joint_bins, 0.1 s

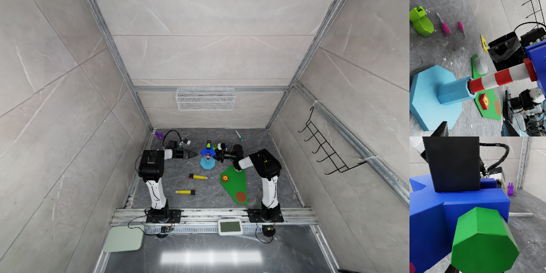R joints 23 122 51 68 -57 0, 370 8 139, 17 99 -3, 99 -17 -3, 31. L joints -2 114 61 -9 76 1, 374 129 112, 9 -98 -20, -46 -22 86, 48. Camera -122 65 910, 65 -1 -76, -1 -100 0

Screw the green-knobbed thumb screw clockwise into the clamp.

131 119 116 128 141 125 87 128 128 128 128 128 128 128
